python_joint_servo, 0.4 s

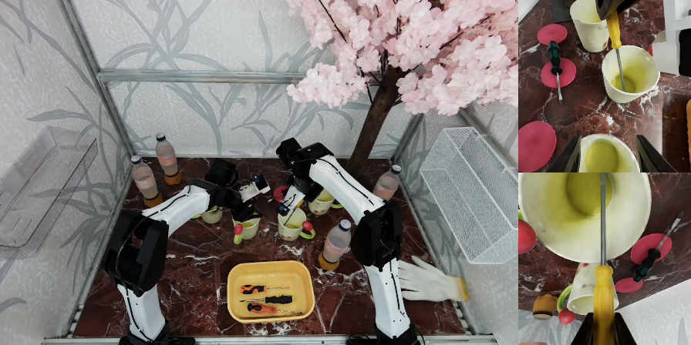R joints 30 127 125 -78 19 -106, 427 -115 154, 29 -19 -94, 69 72 7, 16. L joints -22 103 75 -26 34 38, 380 44 139, 22 -71 -67, -95 -30 1, 52. Camera -142 51 886, 67 -1 -74, 1 -100 2
right.servo_j([0.531, 2.215, 2.179, -1.367, 0.324, -1.857])
right.gripper.move(0.016)
left.servo_j([-0.386, 1.804, 1.314, -0.459, 0.599, 0.667])
left.gripper.move(0.052)

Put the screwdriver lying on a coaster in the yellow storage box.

right.servo_j([0.523, 2.101, 2.225, -1.384, 0.343, -1.865])
right.gripper.move(0.000)
left.servo_j([-0.417, 2.046, 1.579, -0.376, 0.528, 0.503])
left.gripper.move(0.057)
